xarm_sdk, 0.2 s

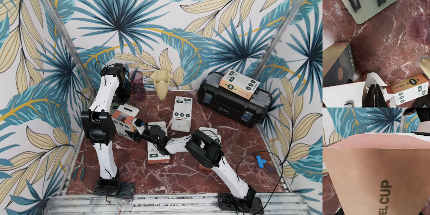R 300 280 110, 36 93 -3, 93 -36 -1, 56. L 408 309 195, 14 -6 -99, 92 -36 15, 1. Camera -135 55 883, 61 6 -79, 10 -100 0
right.set_servo_cartesian([300.4, 279.5, 109.6, -165.6, -88.1, 54.7])
right.set_gripper_position(527)
left.set_servo_cartesian([407.5, 308.6, 194.5, 171.1, 0.4, 68.4])
left.set_gripper_position(7)

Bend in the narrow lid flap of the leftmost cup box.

right.set_servo_cartesian([300.6, 279.5, 109.7, -166.9, -88.1, 55.9])
right.set_gripper_position(512)
left.set_servo_cartesian([394.6, 315.8, 204.8, 167.8, -0.1, 67.9])
left.set_gripper_position(13)
